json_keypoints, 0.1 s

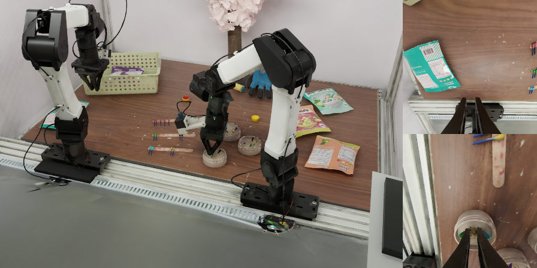R 125 -77 41, -4 11 -99, 99 10 -3, 14. L 211 343 141, 4 0 -100, 0 -100 0, 15. Camera -916 -390 828, 79 26 -56, 31 -95 0
{"right": {"points": [129.7, -90.3, 159.7, 107.8, -78.7, 41.1, 141.8, -75.2, 40.1]}, "left": {"points": [206.3, 343.0, 261.0, 211.4, 325.8, 141.1, 211.5, 360.6, 141.1]}}

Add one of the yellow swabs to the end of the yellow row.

{"right": {"points": [129.6, -90.2, 159.8, 114.0, -78.1, 40.9, 135.6, -75.9, 40.3]}, "left": {"points": [206.5, 342.9, 261.1, 211.6, 325.1, 141.2, 211.8, 361.1, 141.3]}}
